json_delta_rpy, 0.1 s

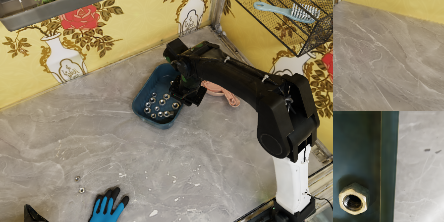R 432 -230 75, 8 7 -99, -82 -56 -10, 5. L 319 331 118, 96 17 -20, 20 -97 14, 90. Camera 124 -14 744, 41 -20 -89, -47 -88 -2

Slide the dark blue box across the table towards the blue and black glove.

{"right": {"position": {"x": -3.0, "y": 3.3, "z": 0.4}, "rotation": {"roll": 0.0, "pitch": 0.0, "yaw": 3.1}, "grip": 0.00}}
